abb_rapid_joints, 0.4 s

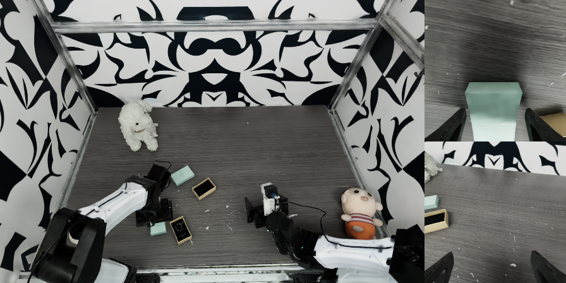R joints 57 70 13 29 40 19, 250 -116 97, 91 23 -35, 25 -97 1, 90. L joints -19 83 43 -47 0 -31, 205 233 20, 1 0 -100, 19 -98 0, 68. Camera -104 56 876, 60 -1 -80, -1 -100 1
T_ROB_R: MoveAbsJ [57.0,69.9,12.7,28.9,39.6,18.5], vmax, fine, tool0;
T_ROB_R: g_MoveTo 90.0;
T_ROB_L: MoveAbsJ [-18.7,83.4,42.8,-47.1,-0.1,-30.7], vmax, fine, tool0;
T_ROB_L: g_MoveTo 67.7;

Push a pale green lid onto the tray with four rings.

T_ROB_R: g_MoveTo 90.5;
T_ROB_L: MoveAbsJ [-18.9,83.9,42.6,-47.3,-0.2,-30.9], vmax, fine, tool0;
T_ROB_L: g_MoveTo 59.9;
